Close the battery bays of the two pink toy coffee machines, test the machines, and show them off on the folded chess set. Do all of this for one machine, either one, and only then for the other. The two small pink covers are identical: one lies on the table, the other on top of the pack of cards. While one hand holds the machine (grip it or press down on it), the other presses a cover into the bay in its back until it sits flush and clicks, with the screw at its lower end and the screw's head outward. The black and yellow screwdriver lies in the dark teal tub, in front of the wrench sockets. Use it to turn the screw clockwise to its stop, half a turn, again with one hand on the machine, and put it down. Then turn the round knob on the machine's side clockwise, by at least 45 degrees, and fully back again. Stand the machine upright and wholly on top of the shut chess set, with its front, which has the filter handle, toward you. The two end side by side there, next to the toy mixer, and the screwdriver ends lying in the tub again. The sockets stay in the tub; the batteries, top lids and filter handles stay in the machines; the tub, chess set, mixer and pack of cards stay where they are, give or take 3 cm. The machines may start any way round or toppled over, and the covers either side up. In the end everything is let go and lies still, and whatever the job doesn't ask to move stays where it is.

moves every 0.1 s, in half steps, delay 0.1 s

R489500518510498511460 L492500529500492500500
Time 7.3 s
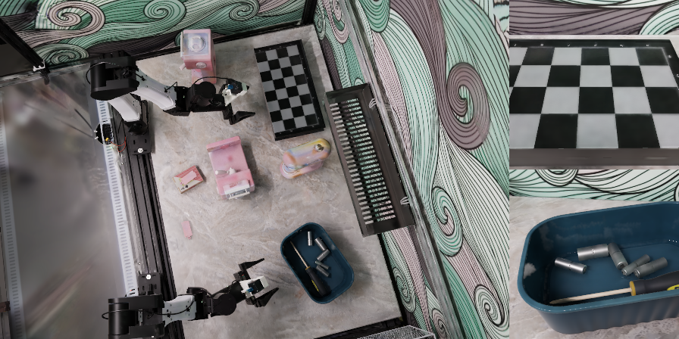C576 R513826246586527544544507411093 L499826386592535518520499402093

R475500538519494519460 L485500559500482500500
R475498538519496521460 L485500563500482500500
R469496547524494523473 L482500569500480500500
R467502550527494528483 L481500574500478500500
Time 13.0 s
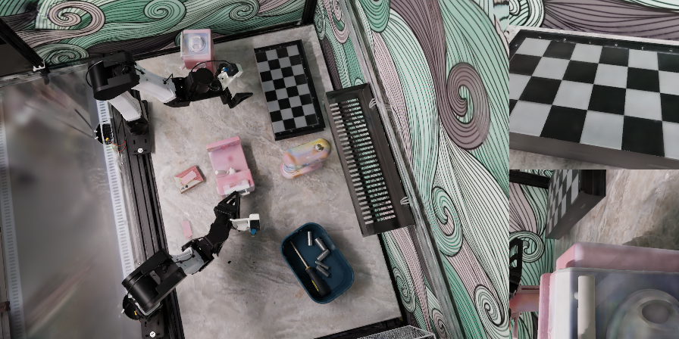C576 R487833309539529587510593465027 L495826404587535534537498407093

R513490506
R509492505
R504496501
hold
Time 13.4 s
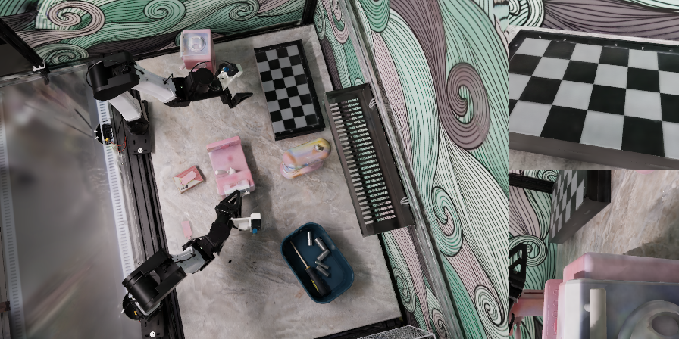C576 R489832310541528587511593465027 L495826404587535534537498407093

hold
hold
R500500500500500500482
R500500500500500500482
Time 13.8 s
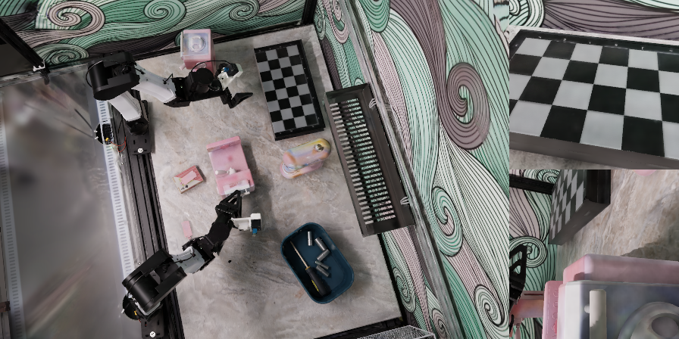C576 R489832310541528587510593465019 L495826404587535534537498407093

R500500500500500500491
R498496502
R498496502
R498496502
R501498506
R503498510
R503498510
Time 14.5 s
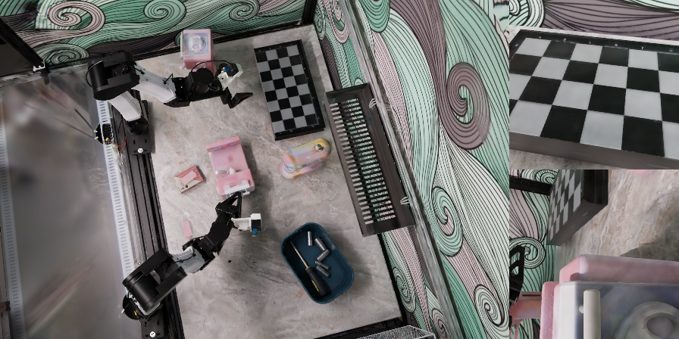C576 R489833310541529587510593465009 L495826404587535534537498407093

R503498508
R501498506502498500490
R501498506502498500490
R501496504502498500493
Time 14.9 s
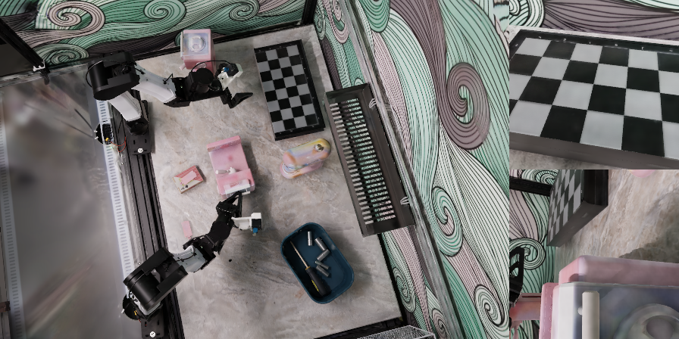C576 R489833310541528586510593465007 L495826404587535534537498407093

R501496504502498500493
R501498504502500500493
R501498504
hold
R499472504487500496493
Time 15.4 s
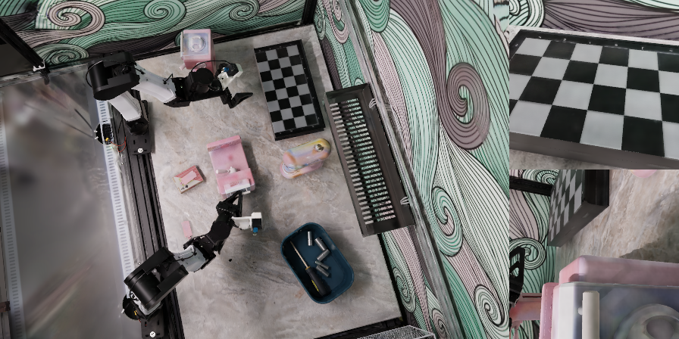C576 R490833311541528587510593465007 L495826404587535534537498407093

R495448507472500490493
R489428510459500486493
R489420508453500483493
R493422505451500483493
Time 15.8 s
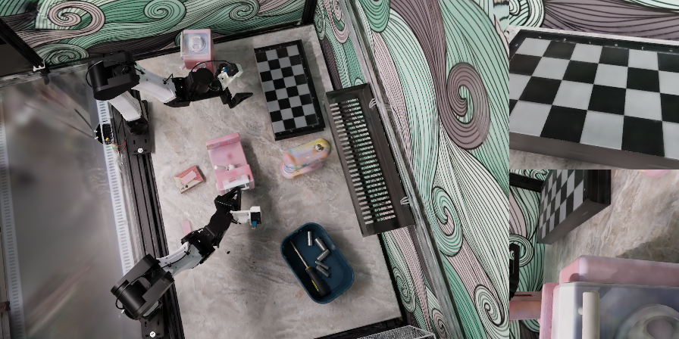C576 R488825314541540582514586451007 L495826404587535534537498407093

R499424504451502481493
R497428505451504481493
R495430505450504479493
R493432507448504480493
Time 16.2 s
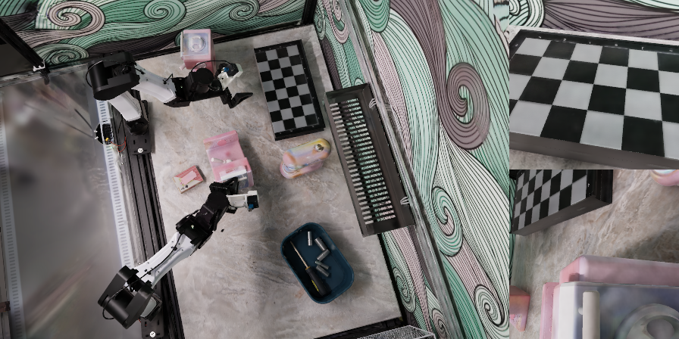C576 R487817319542553573520574435007 L495826404587535534537498407093

R493434509448506480493
R495438519448506480493
R496444525448506480493
R494446525448506480493
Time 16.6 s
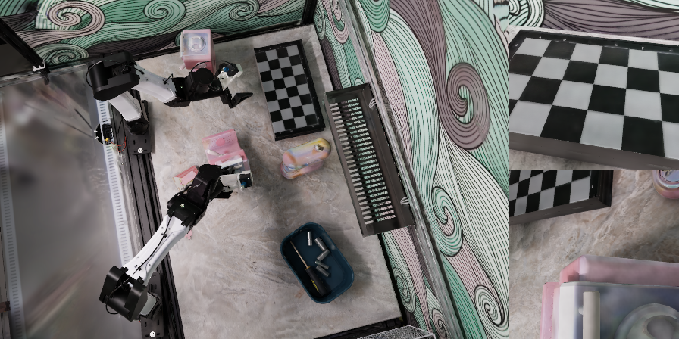C576 R484807326546566560526554420007 L495826404587535534537498407093

R493442523448506480493
R495438523450508477493
R495434521450508477493
R501454496461508482493
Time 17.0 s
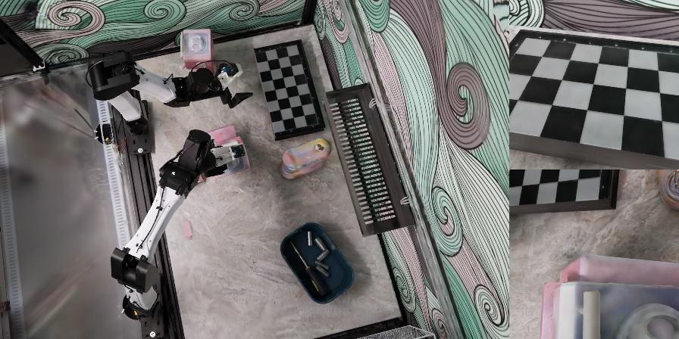C576 R481798340551574544531532410007 L495826404587535534537498407093

R507476467472508486493
R512492444476508491493
R518488449482508491493
R521478462490508489493
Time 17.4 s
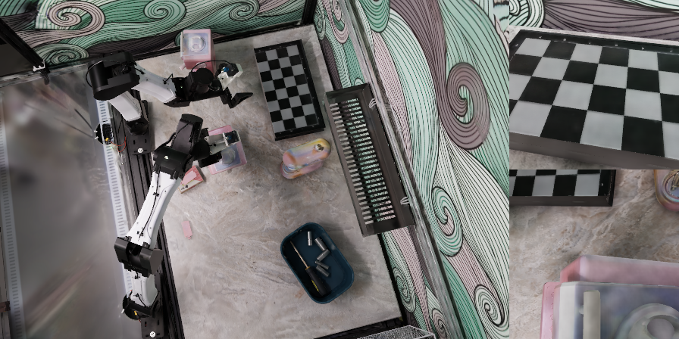C576 R478798340551578536532522408007 L495826404587535534537498407093

R524474470496508488493
R523472476498506488493
R516472483501504492493
R506474489503502493493
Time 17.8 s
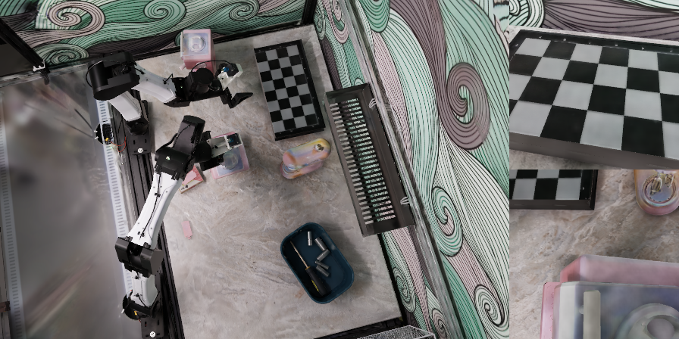C576 R481798337555577531530517406007 L495826404587535534537498407093

R497476494
R496478499
R496486501
R496498503
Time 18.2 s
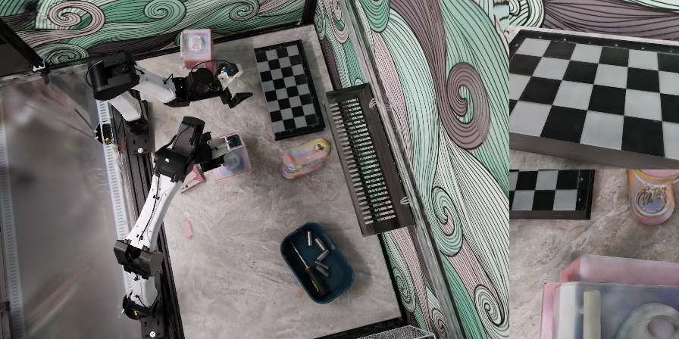C576 R481794336557575533529518406007 L495826404587535534537498407093

R497506505
R499508504
R500508502
R500508502
R499508504
R499504504
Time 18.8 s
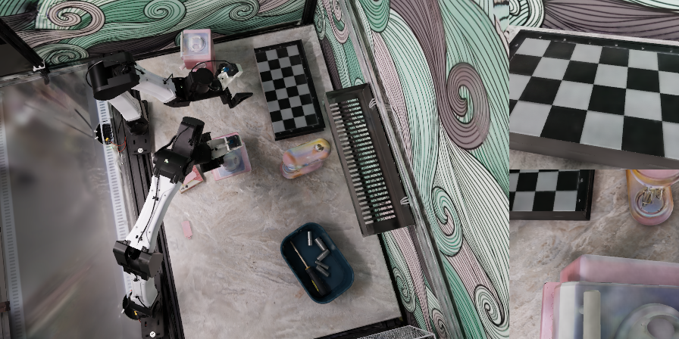C576 R481794336557576532529518406007 L495826404587535534537498407093

R501502504
R501502504
hold
hold
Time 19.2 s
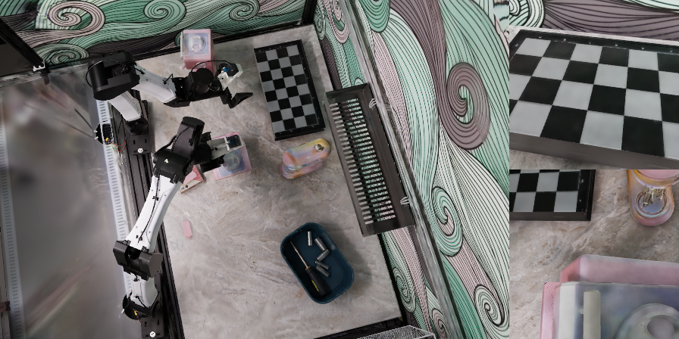C576 R481794336557575533529518406007 L495826404587535534537498407093

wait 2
R516502475496502501493
R533500450492504499493
R544494429490504500493
R537480438493502497493
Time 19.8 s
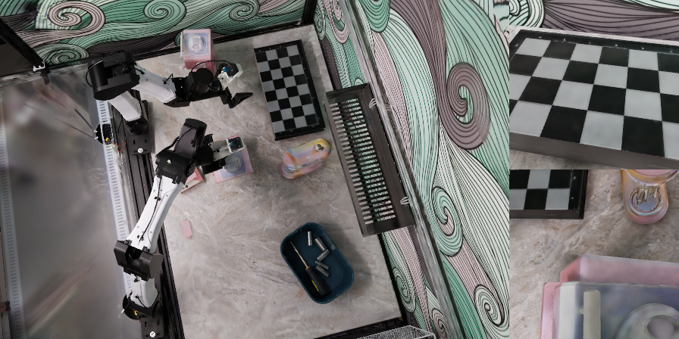C576 R484797333557577529528515405007 L495826404587535534537498407093

R537470436495500497493
R533470436495498497493
R538478429491498497493
R528484447492498499493
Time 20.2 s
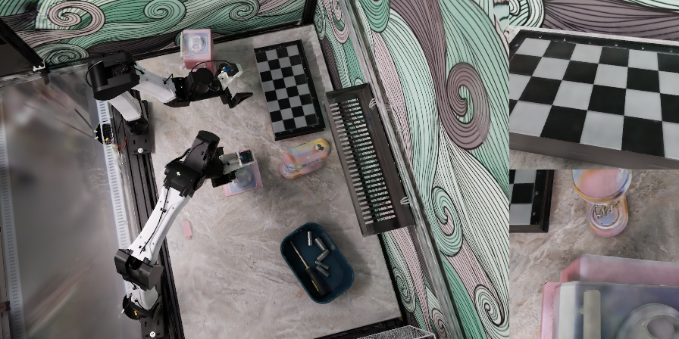C576 R492794321559577524525511404007 L495826404587535534537498407093

R532486443492500499493
R531488439490498500493
R535488426488498500493
R527486441492498499493
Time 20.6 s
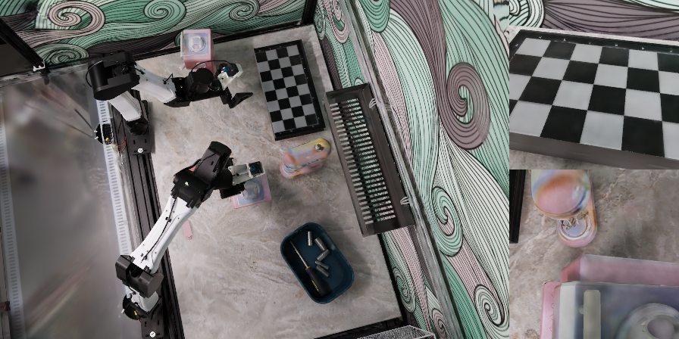C576 R498794313560577520523507403007 L495826404587535534537498407093

R531484439492498499493
R531488439490498500493
R536490430490498500493
R526492445492496499493
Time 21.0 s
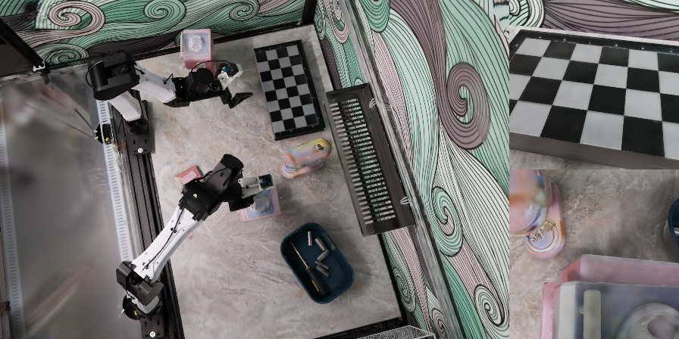C576 R504792303562577515521503402007 L495826404587535534537498407093

R516504459494496499493
R509516476496494499493
R501528492498494500493
R502532498
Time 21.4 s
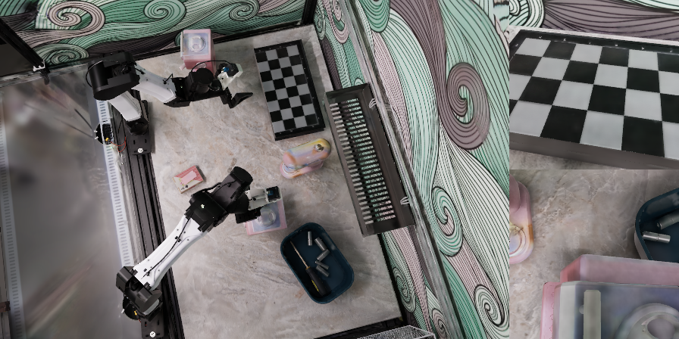C576 R508796295561578511520498402007 L495826404587535534537498407093

R502530502
R502526502504496497493
R500516510501496496493
R499510518497496494493
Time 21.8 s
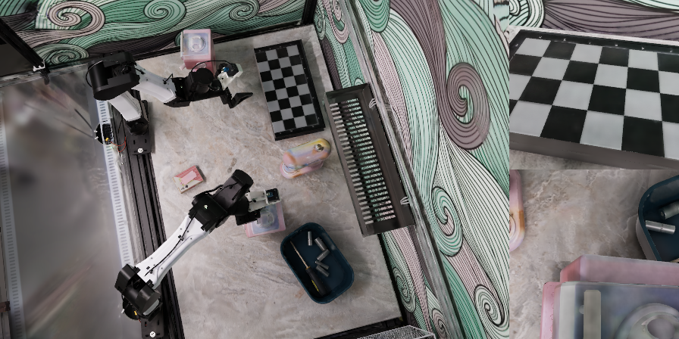C576 R508802295561578511521498402007 L495826404587535534537498407093

R496510529487498496493
R496512537481498495493
R494516541475500496493
R496518537471502496493
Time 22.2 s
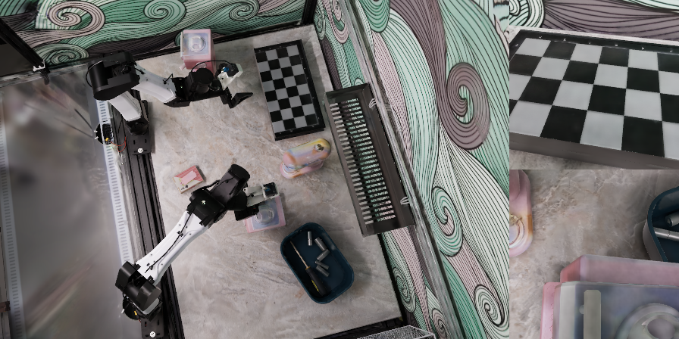C576 R507802301563577510523493403007 L495826404587535534537498407093

R496518527469504497493
R495520521467506495493
R494522513467506495493
R493522507467506497493
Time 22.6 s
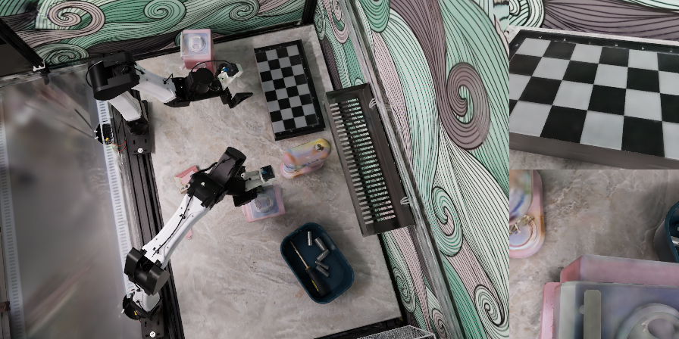C576 R506803308565576504524485404007 L495826404587535534537498407093

R494522501469506499493
R499520492474506500493
R498520488475506498493
R497522490475506498493
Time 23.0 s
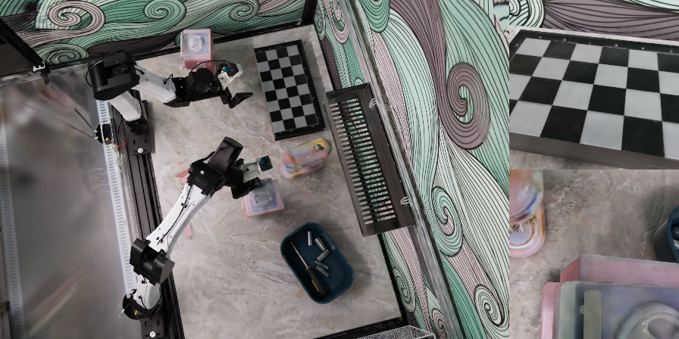C576 R506804312566575499523478405007 L495826404587535534537498407093

R497522494473506498493
R495522497471504498493
R495522495473504498493
R496520486476504500493
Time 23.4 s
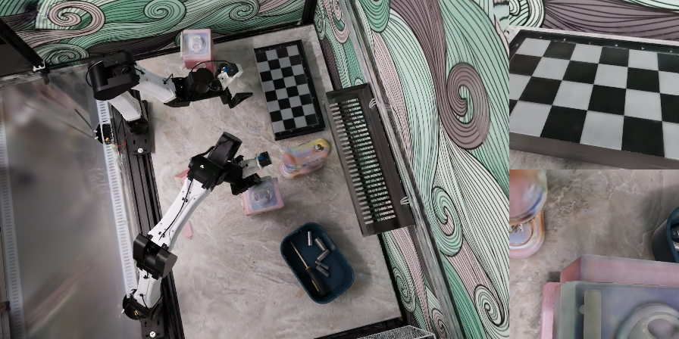C576 R505805314567574496523474406007 L495826404587535534537498407093

R497520482480504501493
R499518480480504501493
R499518480480504501493
R499518480480504501493
